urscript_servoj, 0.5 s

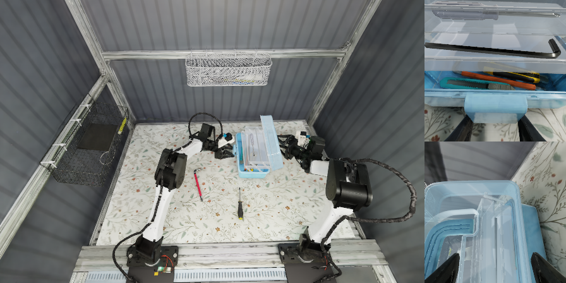R joints -14 107 52 33 -50 59, 474 -285 135, 76 61 -24, -3 -33 -94, 76. L joints -23 144 113 -22 58 46, 473 -48 63, -4 -90 -43, -100 3 3, 47. Camera -122 54 884, 63 0 -77, -2 -100 -2
servoj([-0.2477, 1.8653, 0.9070, 0.5800, -0.8717, 1.0220]) # right
rq_move(39) # right
servoj([-0.3996, 2.5072, 1.9682, -0.3781, 1.0075, 0.8083]) # left
rq_move(124) # left

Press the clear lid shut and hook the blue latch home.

servoj([-0.0737, 1.7264, 1.0717, 0.0504, -0.5082, 0.6093]) # right
rq_move(54) # right
servoj([-0.3996, 2.5066, 1.9682, -0.3775, 1.0075, 0.8048]) # left
rq_move(139) # left
